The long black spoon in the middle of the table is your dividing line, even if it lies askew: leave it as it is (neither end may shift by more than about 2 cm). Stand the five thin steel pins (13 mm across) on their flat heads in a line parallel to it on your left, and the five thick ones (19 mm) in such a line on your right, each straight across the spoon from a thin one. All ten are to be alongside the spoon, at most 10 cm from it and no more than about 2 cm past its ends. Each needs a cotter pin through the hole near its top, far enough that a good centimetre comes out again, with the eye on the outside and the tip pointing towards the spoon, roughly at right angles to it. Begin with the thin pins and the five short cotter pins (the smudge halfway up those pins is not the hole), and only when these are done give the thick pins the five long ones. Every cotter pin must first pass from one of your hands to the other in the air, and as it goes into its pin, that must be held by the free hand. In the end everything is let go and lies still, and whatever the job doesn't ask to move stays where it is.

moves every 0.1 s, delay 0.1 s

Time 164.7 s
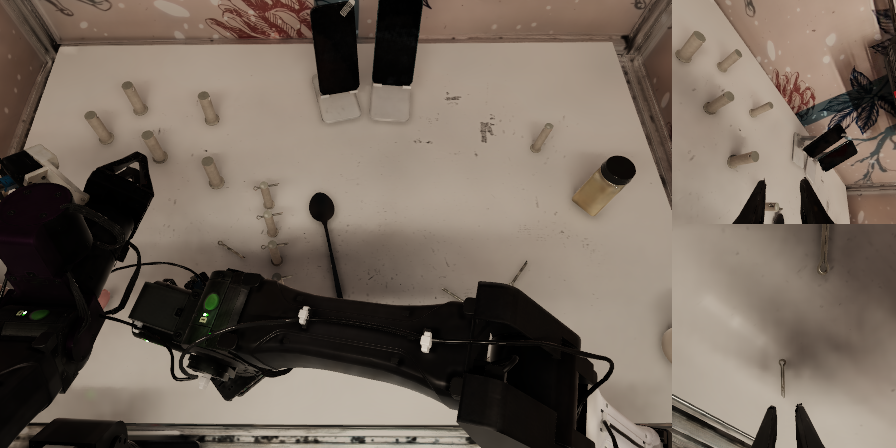C563 R475667280494600506577500563015 L440628335507530595555419522024

L500498501
hold
hold
L500502500
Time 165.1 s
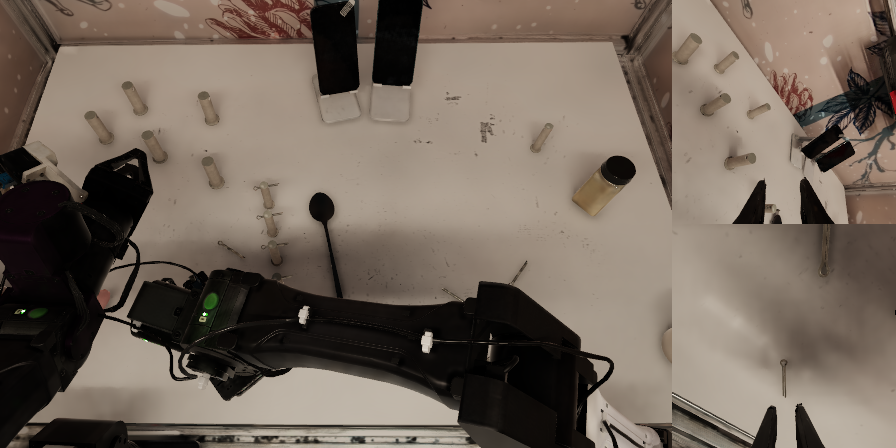C563 R475667280494600506577501563015 L440627336507530595554419521024

L500502500
L500502500
L500502500
hold
L500502500
hold
R500508500501499500509
R500516499501498500509
R500521499501498500505
R501523499
R501520500
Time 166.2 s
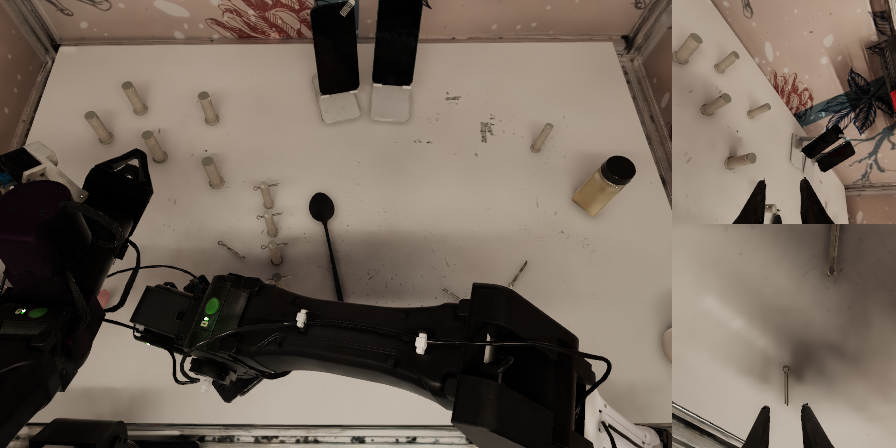C563 R474670280494600506577501564024 L440627336507530595554419521024

R500516501
R501511501
R501507500
R502506500
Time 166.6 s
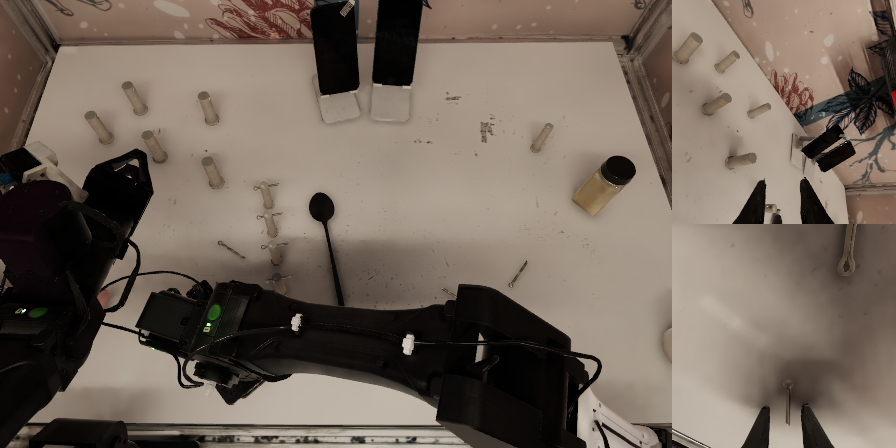C563 R474673280493600506577501564024 L440627336507530595554419522024

R503505500
R503505500
R504505500
R503504500
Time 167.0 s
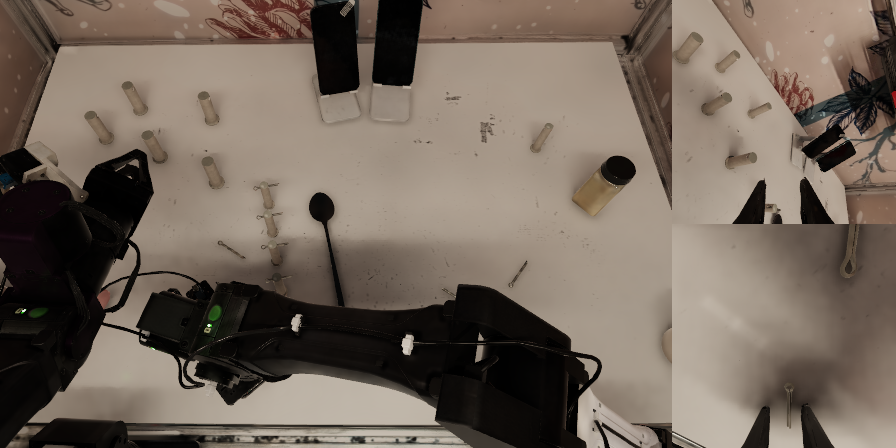C563 R474674280493600507577501564024 L440627336507530595554419522024

R502503500
R501502500
R501502501
R501502501
R501502500
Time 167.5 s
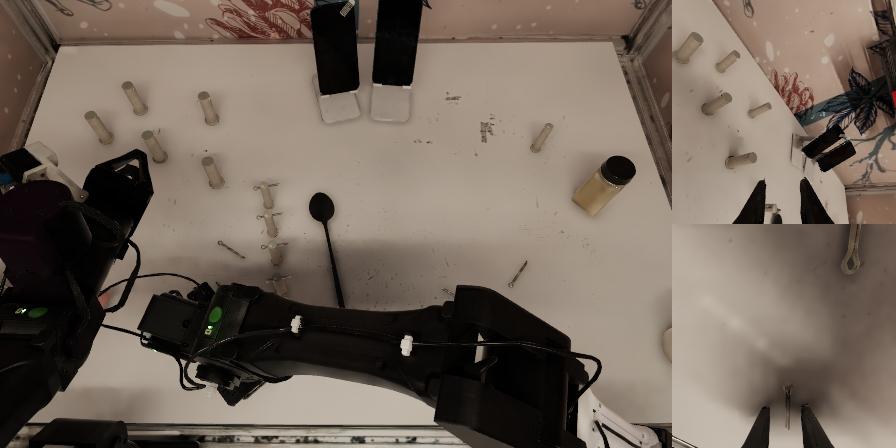C563 R474674280494600507576500565024 L440627336507530595554419522024

R501502500
R501502500
R501502500
R501502501
R501502501
R501502500499500500476
R501502500499500500476
R502500500499500499492
R502501500
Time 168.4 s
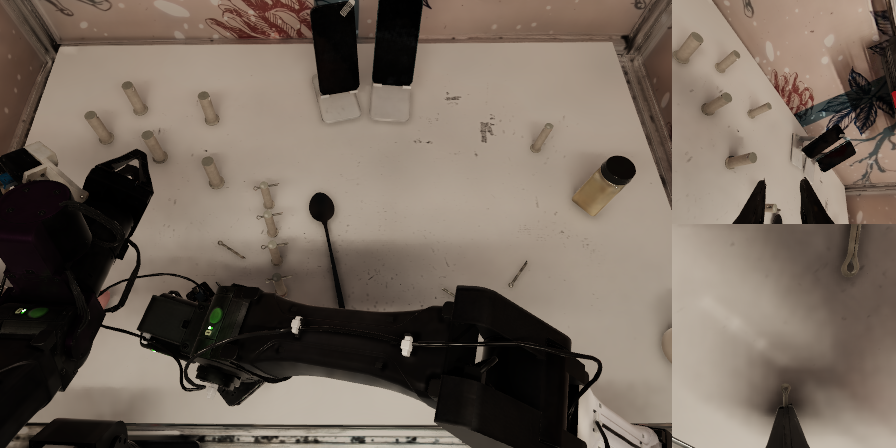C563 R474674280493599508576500565002 L440627336507530595554419522024

R502501500
R502501500
R502501500
R502501500
R502489499
R502477499
R507464509499491503499
R511452519499482507499
R518449527500472512499
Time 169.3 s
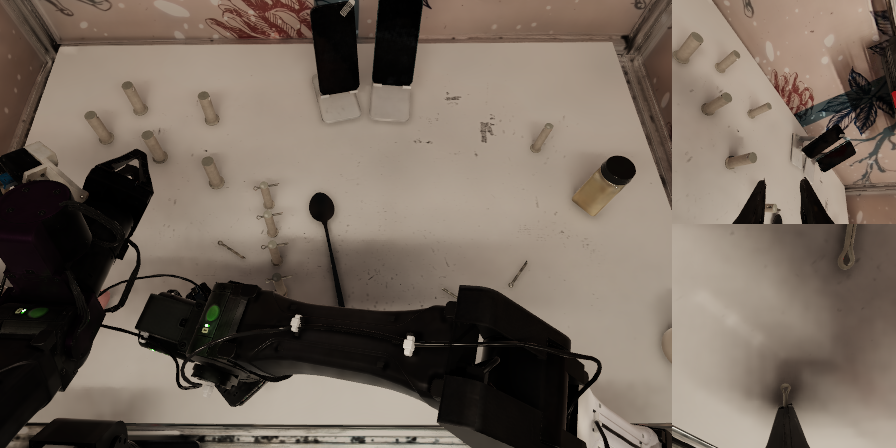C563 R476672280496600506573499569002 L440627336507530595554419522024

R522445538502466516499
R520448540505461520499
R515454538508457522499
R512458535511455522499 L511501495500504501500
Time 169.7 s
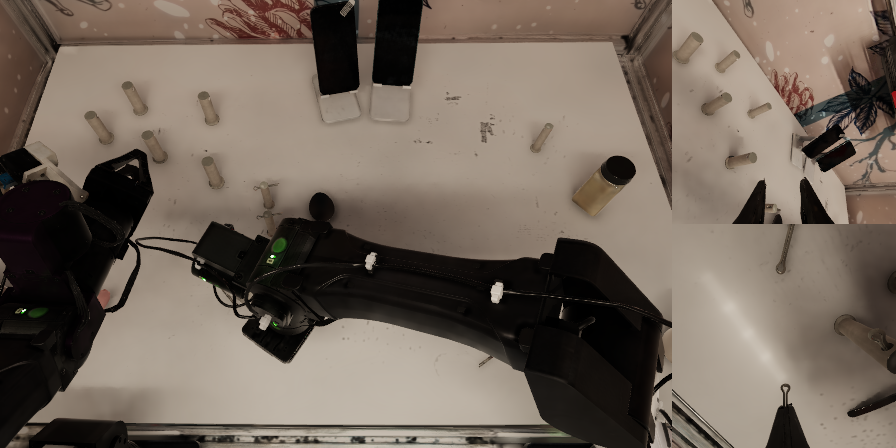C563 R487663292487599502551505586002 L440627336507530595554419522024

R510458535514454523499 L522502491500507501500
R509455536517454524499 L545504482500515500500
R510453536520455524499 L563507473500522500500
R511452537523455524499 L574514466498527501500
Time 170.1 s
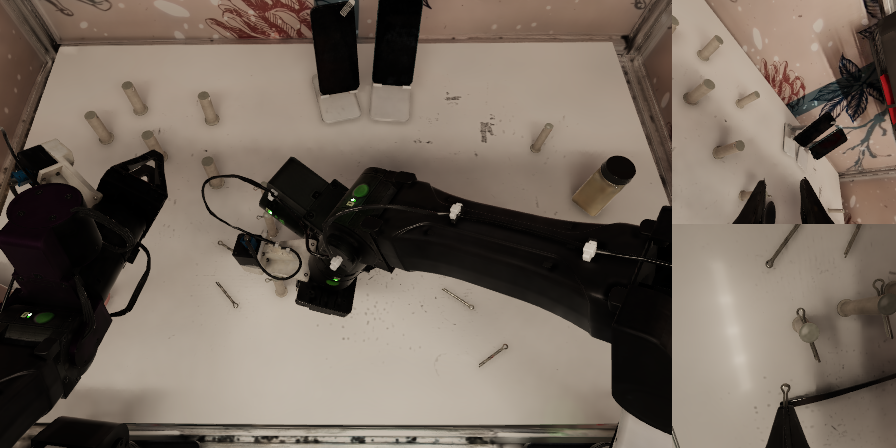C563 R496657303472596501513503599002 L449625333517528594556418514024

R512453536526455523499 L577519463497528501500
R512453535529456522499 L578520462497529502500
R512453534532456521499 L577520463498528502500
R509454529532460519499 L567516469499524501500
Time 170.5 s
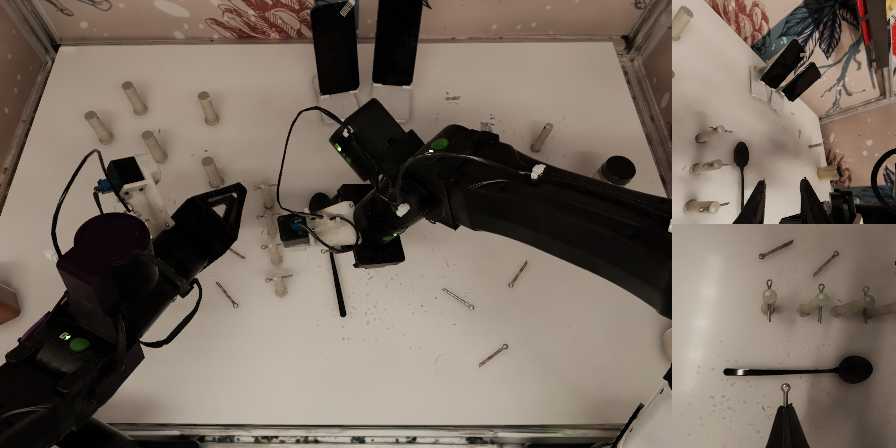C563 R504650316456590505476483596002 L476628322547530583558419496024

R505454525532463518499 L559512474500520501500
R495458509525472515499 L542505486502513499500
R486461497518480512499 L533499496504508498500
R484466492511487510499 L523494508505503497500
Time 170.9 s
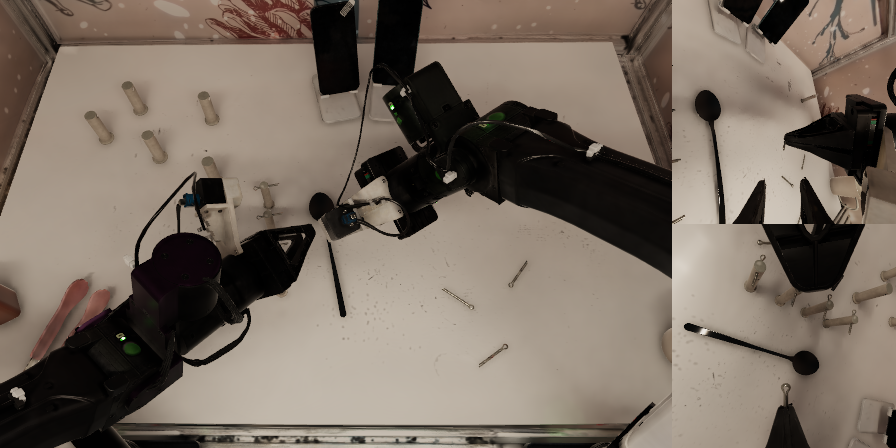C563 R509644324445583510453459579002 L494635313564536568559420487024

R486471493507492509499 L520491513505501496500
R491473496505495508499 L517491514505500496500
R492474498505497508499 L516493513505500496500
R493474498504498508499 L511493508505500497500
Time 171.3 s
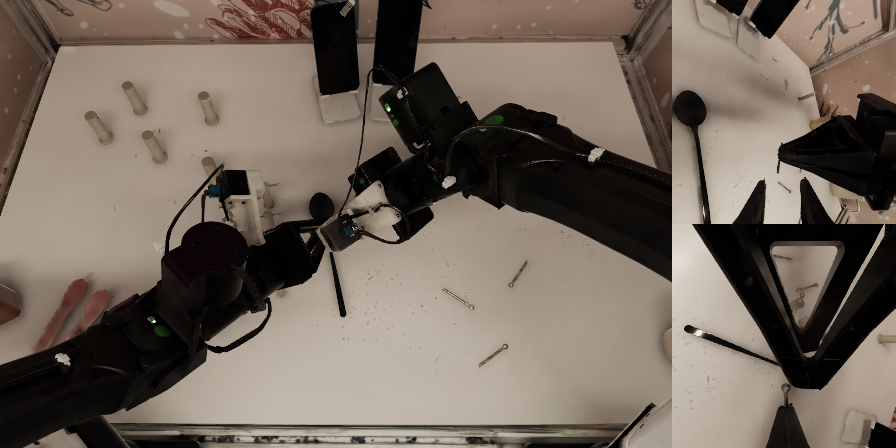C563 R507643323443581509448455573002 L500637317565535568558420485024

R493474498504498508499 L507492504504500497500
R494477498504498507499 L504490501504500497500
R495485499502499504499 L503491501503500498500
R497495500 L503493500503500498500
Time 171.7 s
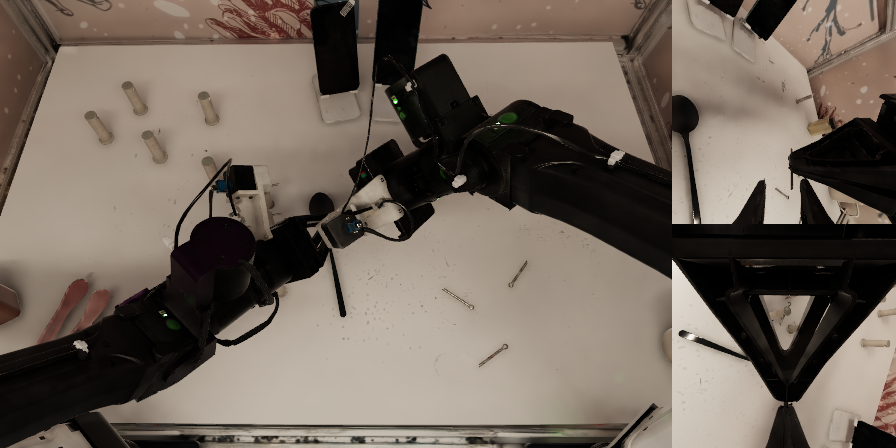C563 R506637322438578511450450570002 L501636319565533568557419484024

L503494500503500499500
L502495499
R499501501 L501498500
L500499500
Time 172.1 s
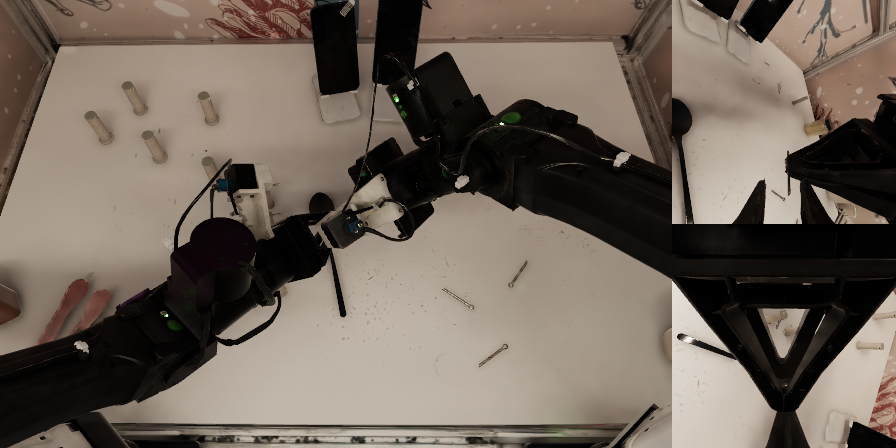C563 R505636322437577511450449570002 L502635319566531569556419483024

hold
R500501502
R501503501
R501504501
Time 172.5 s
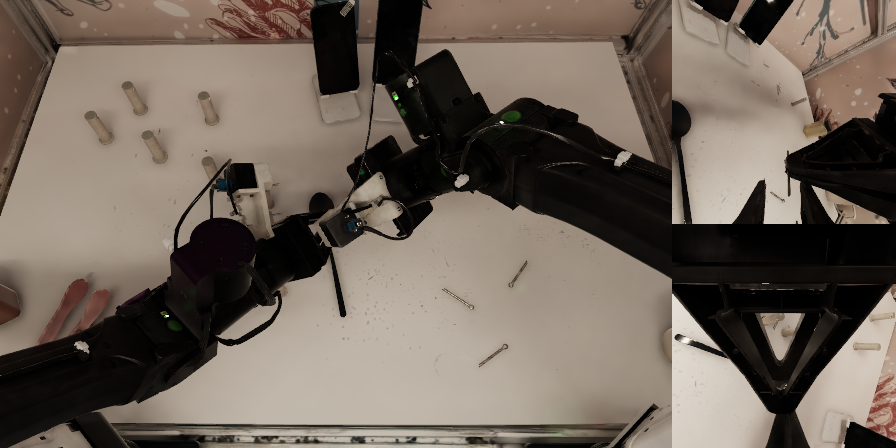C563 R505635322437576512450448569002 L502635319566530569556419482024

R502505500
R501504500
R502502500
hold
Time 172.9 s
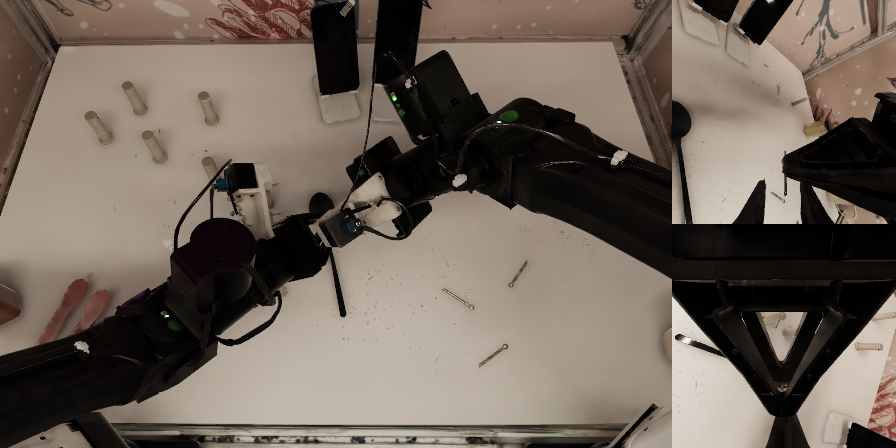C563 R505636322437577511450449570002 L502635319566530569556419482024

hold
hold
hold
L500499500499500500476
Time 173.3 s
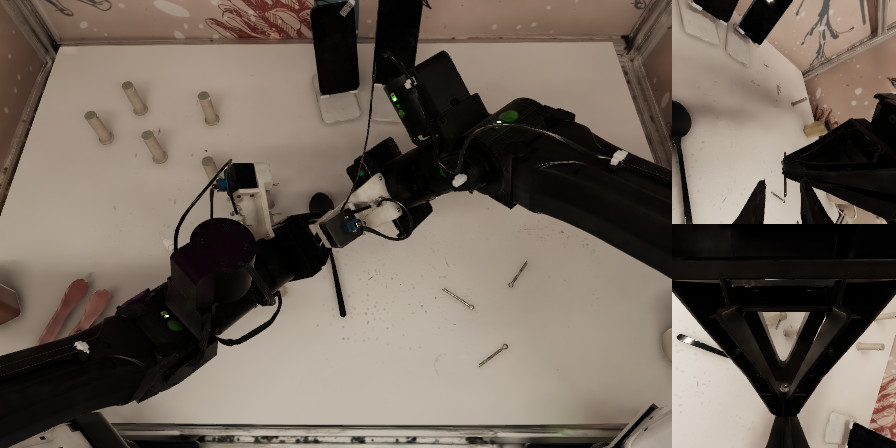C563 R505636322437577511450449570002 L502635319566530569556419482024

L500498500499500500476
L500498500499500500491
hold
hold
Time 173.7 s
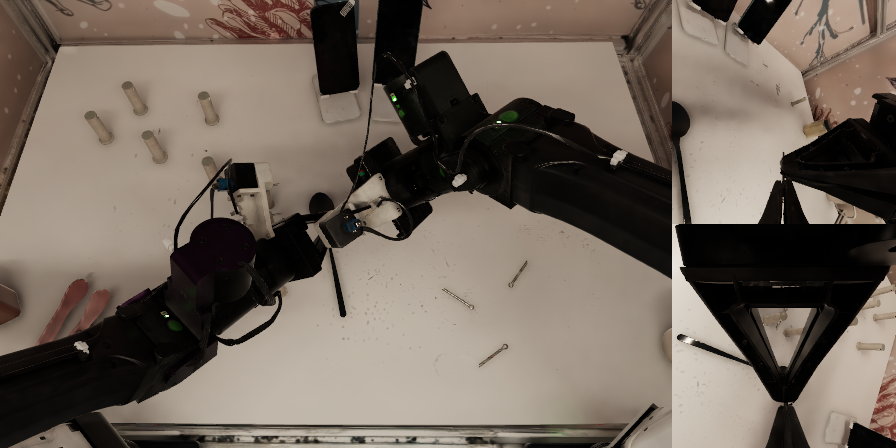C563 R505636322437577511450449570002 L502634319566530569556419482002

hold
hold
hold
hold
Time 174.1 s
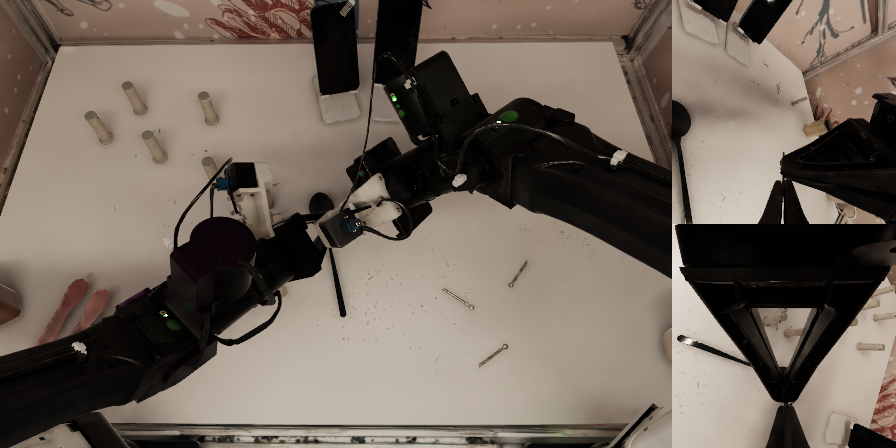C563 R505636322437577511450449570002 L502634319566531569556419482002

hold
hold
R500501501501500500534
R500501501501500500534
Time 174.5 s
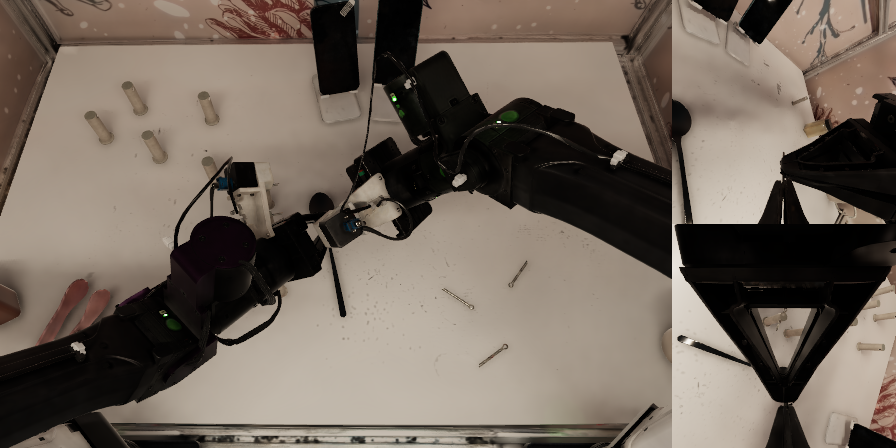C563 R505636322437577511450449570007 L502634319566531569557419482002

R500501500501500500522
hold
hold
hold
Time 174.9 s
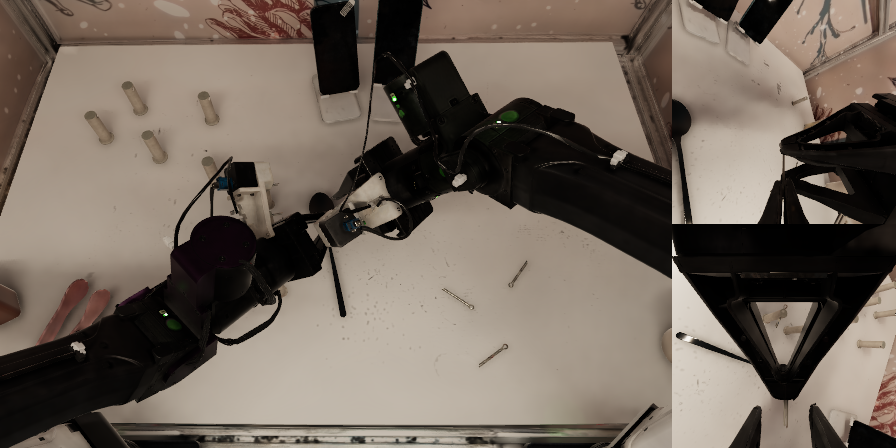C563 R505636322438578512450449570035 L502634319566531569556419483002

hold
hold
R510499505
R520497511
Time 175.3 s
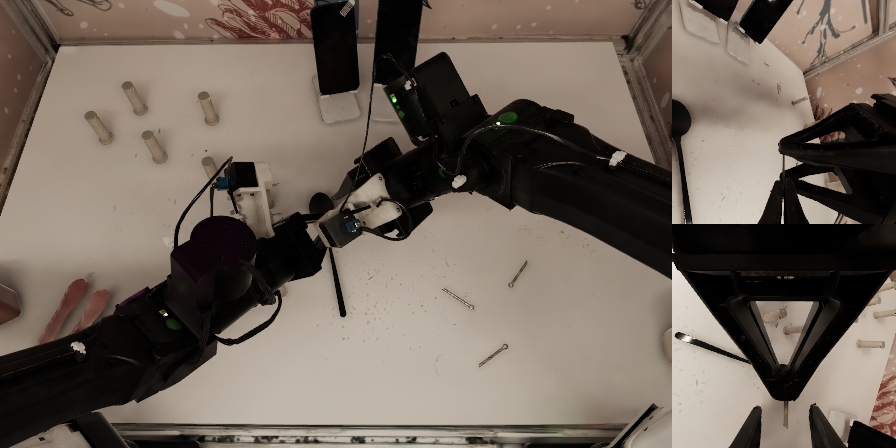C563 R505637323438577512450449570035 L502634319566531569556419483002

R538501520498513501500
R555505527495526501500
R559509526493543503500
R555507528494555505500
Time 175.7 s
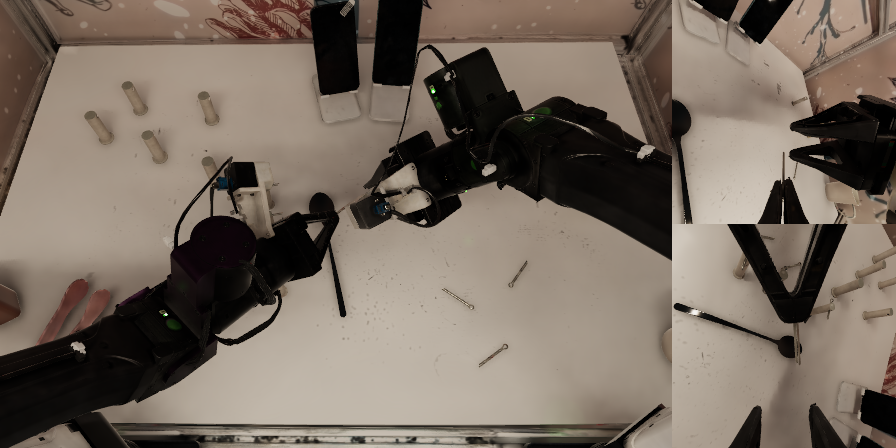C563 R518640329441579519461452579035 L502634319566531569556419483002

R551506531496564509500
R550506536498569512500
R554505541501572516500
R558504544504575518500
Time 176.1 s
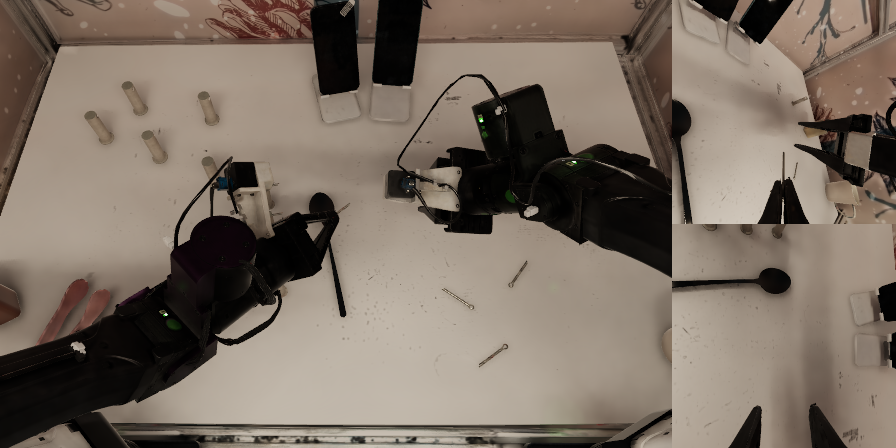C563 R535647333458580543513459590035 L502634319566531569556419483002

R560502544509576521500
R559500543513576523500
R561499542517575526500
R562501542520575527500
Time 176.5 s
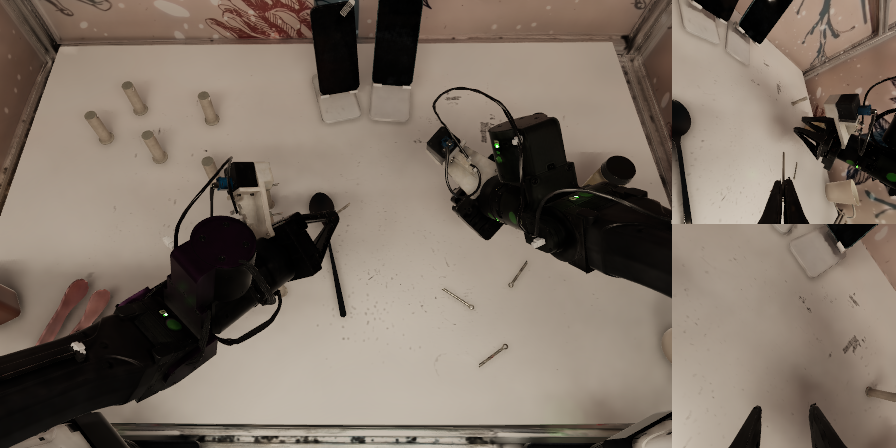C563 R552653342486575565573463558035 L502634319566531569556419483002

R564505539524573528500
R565506536527572528500
R560507531529564525500
R554508528530558522500
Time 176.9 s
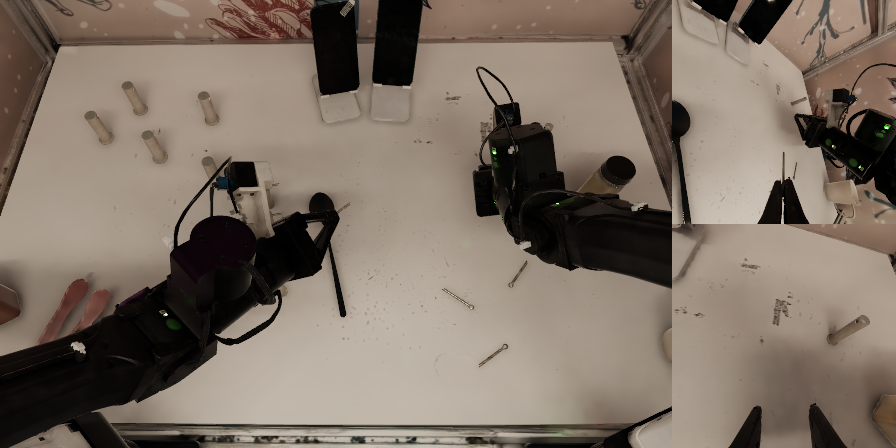C563 R569660351521565573597478492035 L502634319566531569556419482002

R536507522525541515500
R521504518520526510500
R510494515516515506500
R506488513513509503500
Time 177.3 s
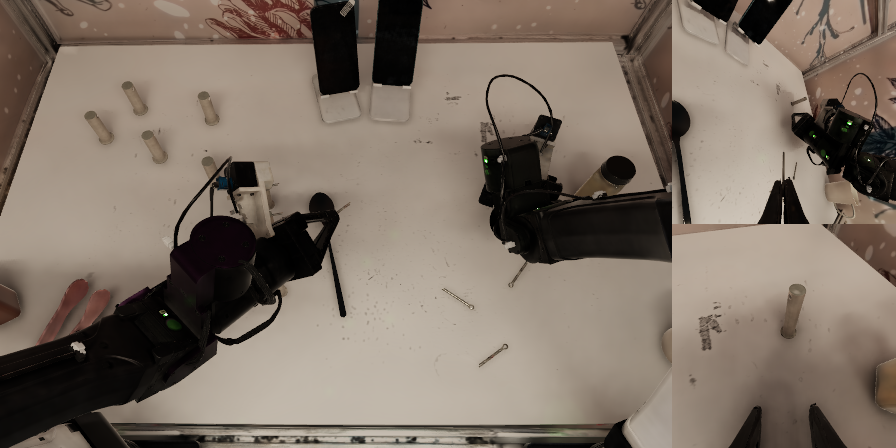C563 R579668354541558571589493455035 L502634319566531569556419482002

R506487510510507502500
R505490508507506500500
R506492506505505500500
R506493505504505499500
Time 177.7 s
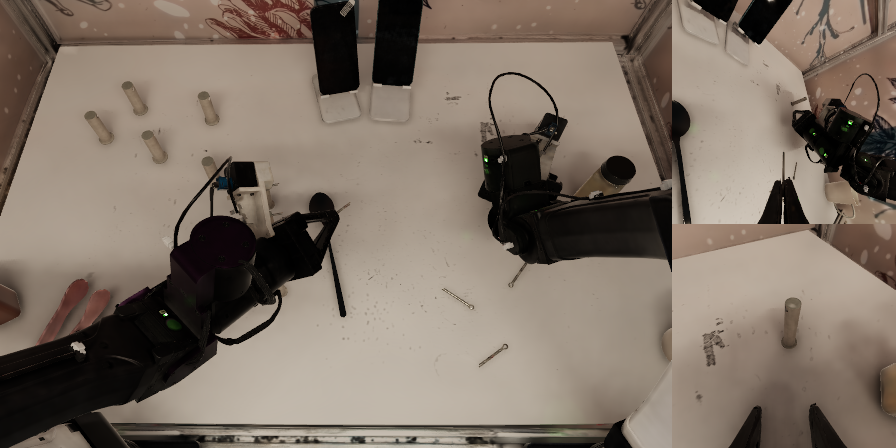C563 R579666356542554573587498451035 L502634319566531569556419482002

R504494505504503500500
R503495505503502500500
R501498503
hold
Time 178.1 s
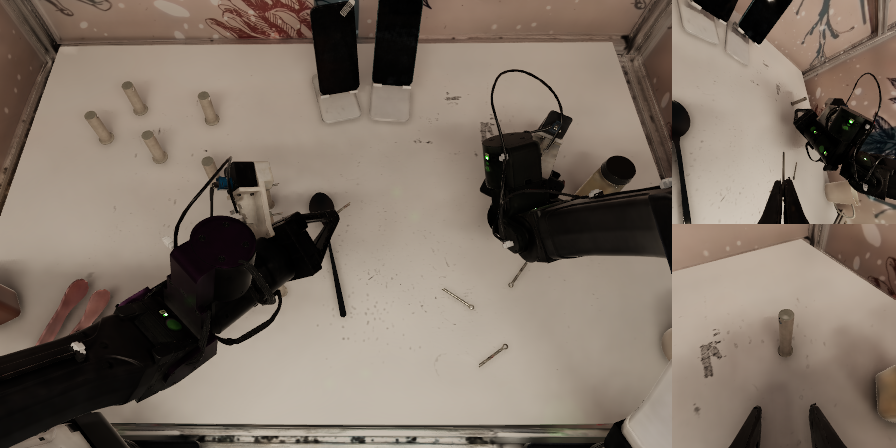C563 R581665357544552573586500449035 L502634319566531569556419482002

hold
hold
hold
R501503511500497500500
R503506522500495500500
